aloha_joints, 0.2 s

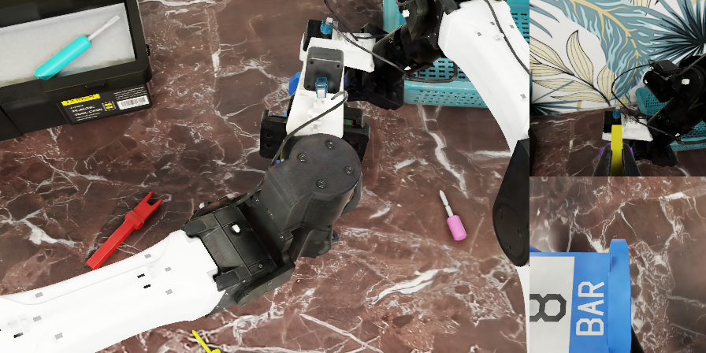R joints 13 135 122 -65 -32 -66, 469 -97 97, 4 55 -83, 99 -11 -3, 9. L joints -59 102 74 18 -49 -6, 373 -54 287, 98 -15 -13, -16 -99 -2, 9. Camera 7 -2 857, 41 1 -91, 0 -100 -1
[-1.024, 1.778, 1.288, 0.309, -0.858, -0.111, 0.10, 0.234, 2.359, 2.129, -1.127, -0.550, -1.160, 0.10]

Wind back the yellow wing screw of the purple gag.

[-1.064, 1.866, 1.444, 0.134, -1.085, -0.243, 0.06, 0.234, 2.359, 2.128, -1.127, -0.552, -1.162, 0.00]
